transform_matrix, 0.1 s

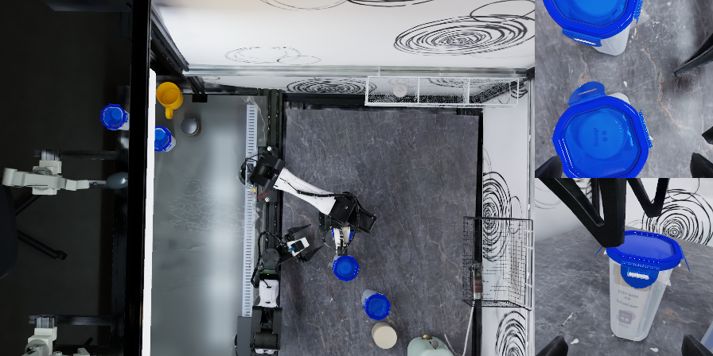R 161 91 116, 87 47 -13, 48 -87 7, 81. L 241 129 184, 4 -37 -93, -100 -3 -3, 94. Camera 23 256 2016, -1 2 -100, 100 2 -1
right matrix: 0.077 0.485 0.871 0.161 0.126 -0.872 0.474 0.091 0.989 0.073 -0.128 0.116; gripper: 0.081
left matrix: 0.014 -0.999 0.037 0.241 -0.930 -0.026 -0.367 0.129 0.368 -0.029 -0.930 0.184; gripper: 0.094

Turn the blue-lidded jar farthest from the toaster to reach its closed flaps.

right matrix: 0.077 0.485 0.871 0.161 0.128 -0.871 0.474 0.091 0.989 0.075 -0.129 0.116; gripper: 0.080
left matrix: 0.244 -0.957 0.157 0.244 -0.882 -0.286 -0.374 0.129 0.403 -0.047 -0.914 0.194; gripper: 0.095
